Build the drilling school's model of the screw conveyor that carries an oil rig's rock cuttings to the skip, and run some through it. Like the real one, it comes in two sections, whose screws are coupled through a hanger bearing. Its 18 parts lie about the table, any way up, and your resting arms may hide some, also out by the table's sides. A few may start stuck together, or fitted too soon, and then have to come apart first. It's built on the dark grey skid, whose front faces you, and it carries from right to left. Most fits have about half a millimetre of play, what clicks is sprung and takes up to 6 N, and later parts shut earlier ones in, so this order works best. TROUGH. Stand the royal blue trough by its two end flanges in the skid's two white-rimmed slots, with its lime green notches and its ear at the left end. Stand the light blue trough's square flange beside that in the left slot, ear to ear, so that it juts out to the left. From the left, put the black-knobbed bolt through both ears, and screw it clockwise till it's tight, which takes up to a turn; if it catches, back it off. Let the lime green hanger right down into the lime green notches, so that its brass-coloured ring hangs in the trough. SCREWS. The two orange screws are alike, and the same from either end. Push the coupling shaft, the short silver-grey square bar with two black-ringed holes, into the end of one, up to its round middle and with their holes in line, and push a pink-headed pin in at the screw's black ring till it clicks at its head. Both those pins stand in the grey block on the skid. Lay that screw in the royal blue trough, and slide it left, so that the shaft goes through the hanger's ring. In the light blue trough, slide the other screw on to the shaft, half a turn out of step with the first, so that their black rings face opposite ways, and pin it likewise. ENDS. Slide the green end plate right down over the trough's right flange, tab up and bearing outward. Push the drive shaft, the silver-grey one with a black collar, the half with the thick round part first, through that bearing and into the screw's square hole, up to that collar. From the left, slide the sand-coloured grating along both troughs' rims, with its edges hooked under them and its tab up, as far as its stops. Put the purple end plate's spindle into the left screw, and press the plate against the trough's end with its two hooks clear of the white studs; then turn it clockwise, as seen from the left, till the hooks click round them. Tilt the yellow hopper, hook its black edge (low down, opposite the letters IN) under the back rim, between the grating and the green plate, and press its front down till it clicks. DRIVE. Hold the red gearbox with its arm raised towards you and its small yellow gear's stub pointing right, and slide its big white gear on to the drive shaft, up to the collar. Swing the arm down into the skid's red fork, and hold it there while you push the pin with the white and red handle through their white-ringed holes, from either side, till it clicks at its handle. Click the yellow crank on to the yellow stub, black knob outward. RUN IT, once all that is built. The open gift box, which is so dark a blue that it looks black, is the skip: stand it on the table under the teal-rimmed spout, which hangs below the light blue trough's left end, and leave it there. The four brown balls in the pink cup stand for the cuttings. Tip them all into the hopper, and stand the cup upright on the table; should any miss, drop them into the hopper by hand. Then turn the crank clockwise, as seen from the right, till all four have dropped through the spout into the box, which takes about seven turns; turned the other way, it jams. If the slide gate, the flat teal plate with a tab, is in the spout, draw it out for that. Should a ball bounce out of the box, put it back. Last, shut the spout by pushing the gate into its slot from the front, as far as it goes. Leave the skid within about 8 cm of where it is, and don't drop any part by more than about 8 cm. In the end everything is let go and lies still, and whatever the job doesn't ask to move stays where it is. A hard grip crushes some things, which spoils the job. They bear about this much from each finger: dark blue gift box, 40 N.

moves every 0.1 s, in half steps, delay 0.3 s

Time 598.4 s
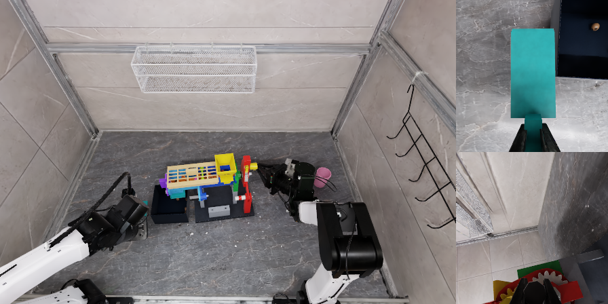C550 R528681385435520574503597476015 L429696336495588547599499512013

R496502494
R498502495
R497502497
hold
hold
